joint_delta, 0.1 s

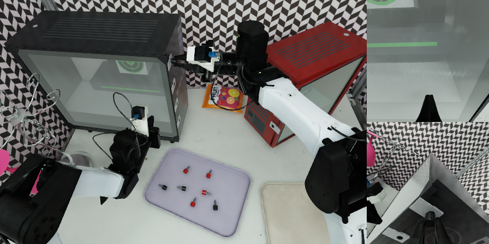R joints 22 128 121 7 -59 -44, 495 63 358, 14 99 -1, 72 -9 68, 14. L joints -20 106 40 60 -11 -1, 470 169 151, 98 -16 -12, -16 -99 0, 0. Camera 2 -2 725, 62 9 -78, 5 -100 -8

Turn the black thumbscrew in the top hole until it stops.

R502509506534502901493 L500504505500498500500
